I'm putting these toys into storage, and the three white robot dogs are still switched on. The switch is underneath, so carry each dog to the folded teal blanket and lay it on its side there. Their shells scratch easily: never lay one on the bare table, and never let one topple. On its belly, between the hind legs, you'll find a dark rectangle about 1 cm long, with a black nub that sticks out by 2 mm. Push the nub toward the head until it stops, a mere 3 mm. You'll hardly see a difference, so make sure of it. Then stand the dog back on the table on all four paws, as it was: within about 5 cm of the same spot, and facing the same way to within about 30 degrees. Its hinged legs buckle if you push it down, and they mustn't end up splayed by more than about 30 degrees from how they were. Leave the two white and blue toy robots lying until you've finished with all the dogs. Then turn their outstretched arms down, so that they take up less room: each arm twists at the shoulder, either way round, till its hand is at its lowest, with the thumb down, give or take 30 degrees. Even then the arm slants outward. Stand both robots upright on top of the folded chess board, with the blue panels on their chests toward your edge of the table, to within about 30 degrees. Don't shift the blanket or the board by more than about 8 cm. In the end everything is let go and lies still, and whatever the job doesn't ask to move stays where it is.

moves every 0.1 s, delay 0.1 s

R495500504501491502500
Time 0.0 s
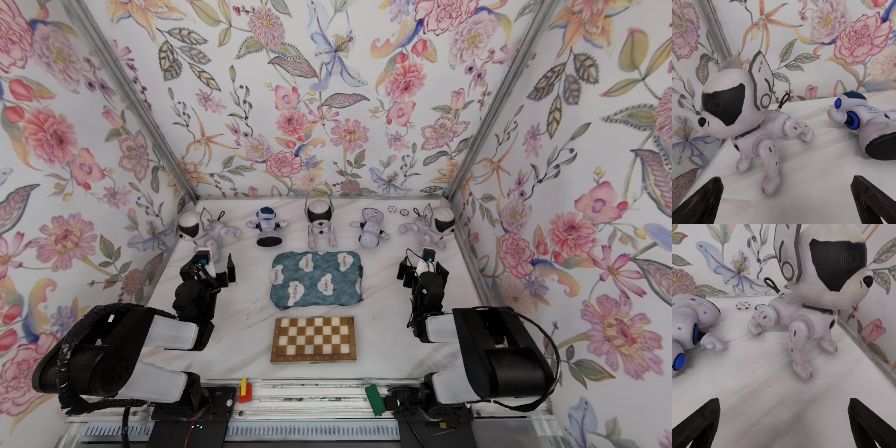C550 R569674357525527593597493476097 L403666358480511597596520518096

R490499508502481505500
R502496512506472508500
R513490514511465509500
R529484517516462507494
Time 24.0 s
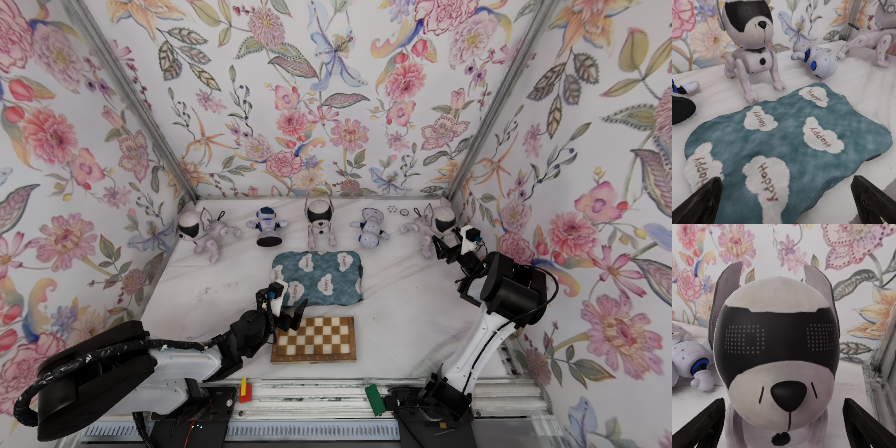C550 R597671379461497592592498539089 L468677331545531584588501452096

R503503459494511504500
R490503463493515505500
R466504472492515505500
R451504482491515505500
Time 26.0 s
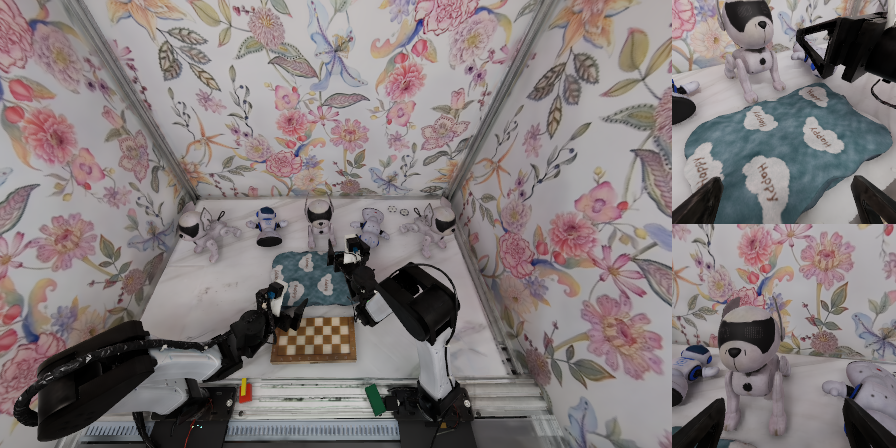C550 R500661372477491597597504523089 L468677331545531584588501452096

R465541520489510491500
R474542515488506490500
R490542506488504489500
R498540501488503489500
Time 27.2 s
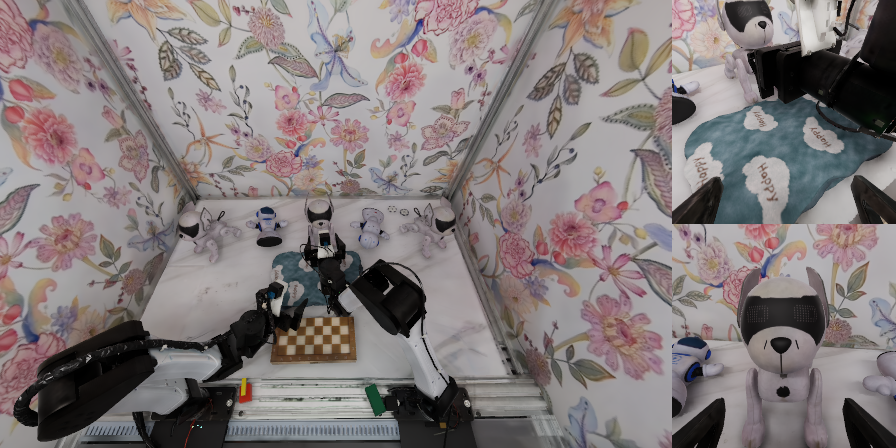C550 R488671378484501599599499516089 L468677331545531584588501452096

R501504499
hold
hold
R500498500
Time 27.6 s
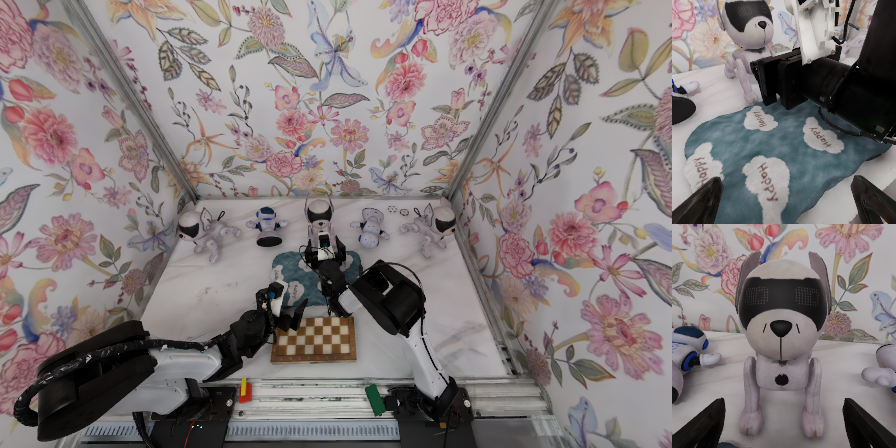C550 R489672378484503599599498516089 L468677331545531584588501452096

R501498500
R501498500
R500498500
R500497501
R500497501
R500497501
R500497501
R500497501
R500497501
R500497501
R500498501
R500498501
R498498505499500501500
R496498509497501501500
R493497519495501501500
R490498527493501499500
R493502531493500499500
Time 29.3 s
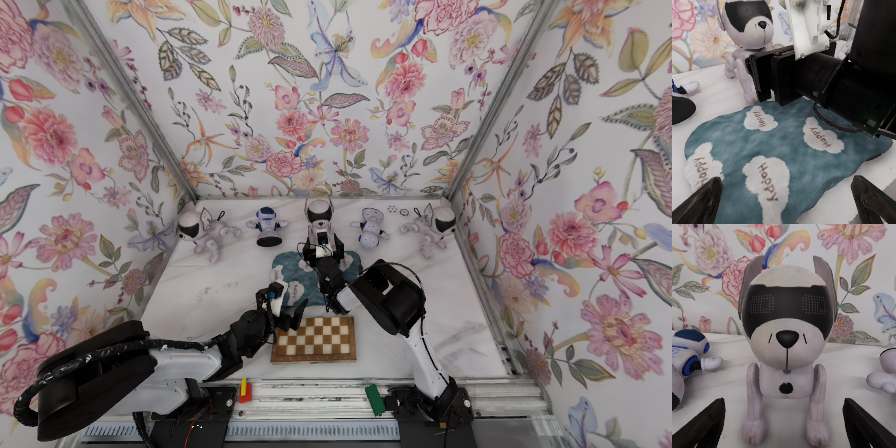C550 R486669381485503599599499515089 L468677331545531584588501452096

R497508530493500498500
R498516525493499497500
R498519516494499497500
R496515513495499498500
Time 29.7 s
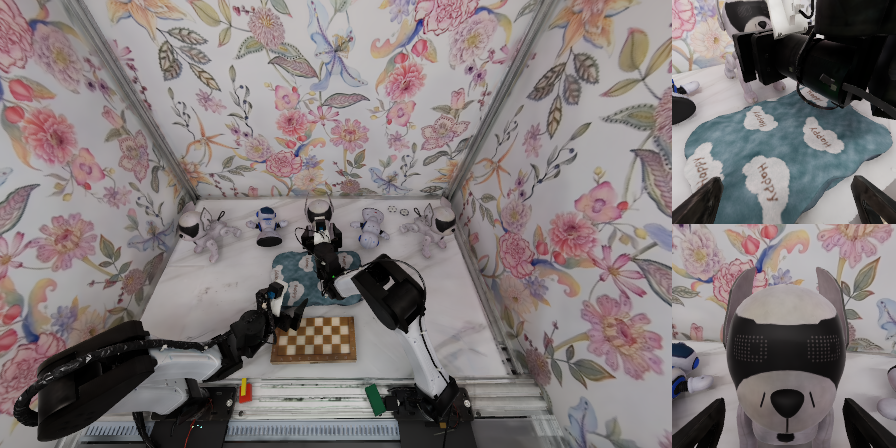C550 R486668389487505599599498514089 L468677331545531584588501452096

R497510512496499499500
R498506514
R500505513
R500506513
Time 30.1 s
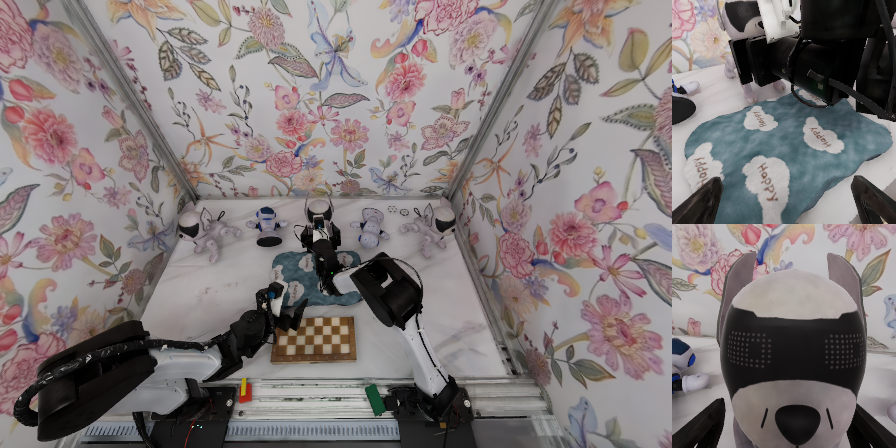C550 R485670393486507599599497514089 L468677331545531584588501452096

R499507509
R499507509
R500507510498500500500
R500507509
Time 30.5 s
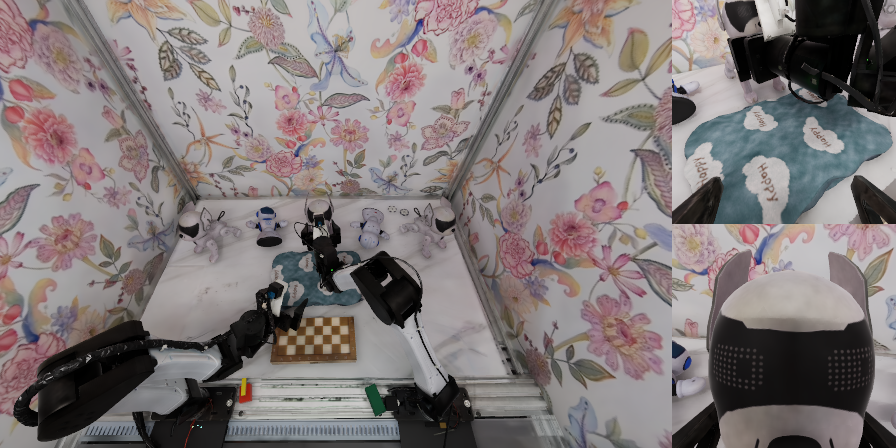C550 R485670395486507599599497514089 L468677331545531584588501452096

R500506507
R500506504
R500505503
R500505503
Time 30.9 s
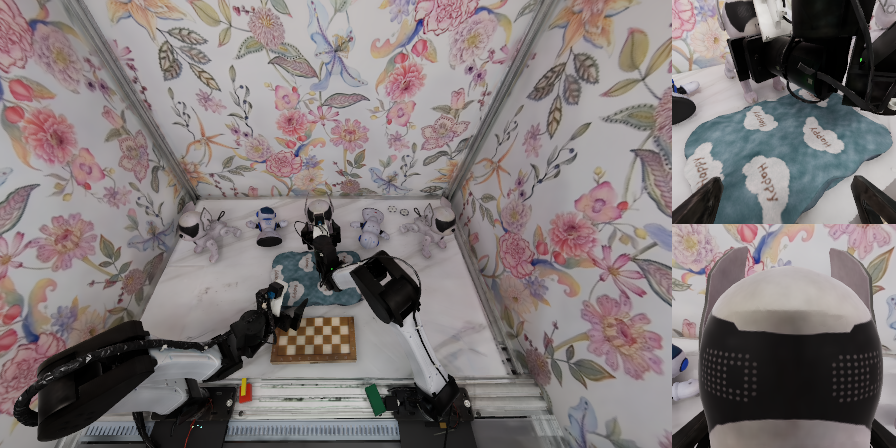C550 R485671396487507599599497514089 L468677331545531584588501452096

R500504503
R500504503
R500503502
R500502501
hold
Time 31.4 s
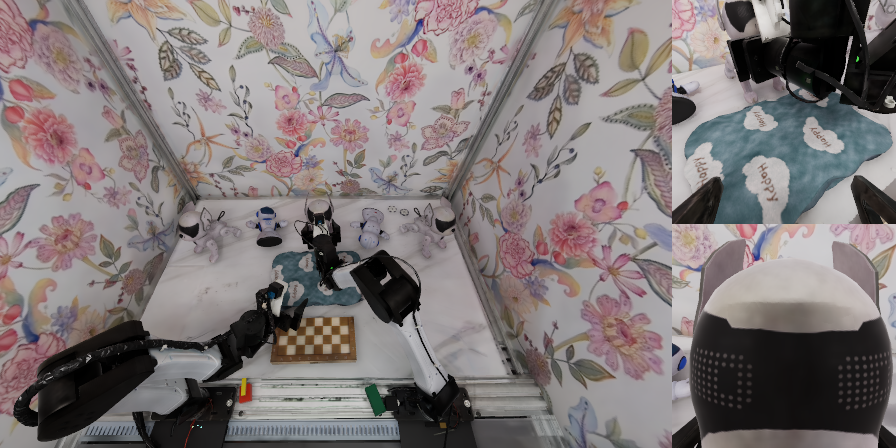C550 R485672397486509599599497514089 L468677331545531584588501452096

hold
hold
hold
R500499501500500501485
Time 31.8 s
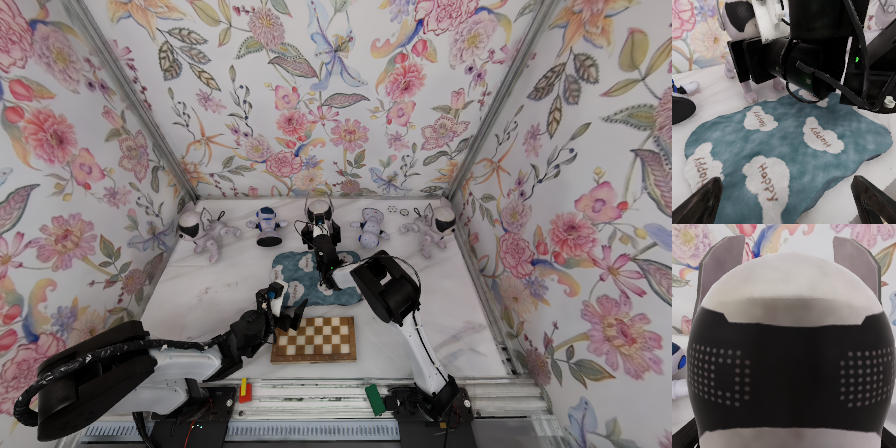C550 R485672397486509599599497514089 L468677331545531584588501452096

R501498502500500500485
R501498502500500500492
hold
R500500500500500500460
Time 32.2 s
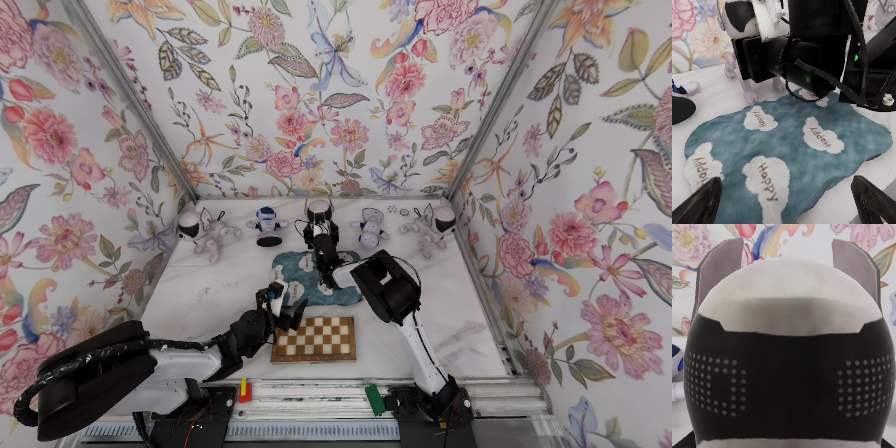C550 R485671397486509599599498514075 L468677331545531584588501452096

R500499500500500500460
R500499500500500500460
R500499500500500499460
R500499499500500499460
